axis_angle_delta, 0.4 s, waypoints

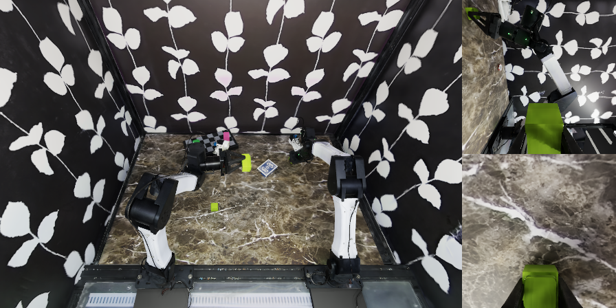R 547 -269 19, 41 12 -90, 27 -96 -1, 31. L 368 26 236, 13 -99 1, 1 1 100, 31. Camera -136 81 884, 64 -1 -77, 0 -100 2

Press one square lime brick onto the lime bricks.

right position: -2.1 1.6 5.7; rotation: 0.96 0.28 -0.06 11.6; gripper: 1.7
left position: 0.0 0.0 0.0; rotation: 0.32 -0.95 0.00 0.1; gripper: 1.7
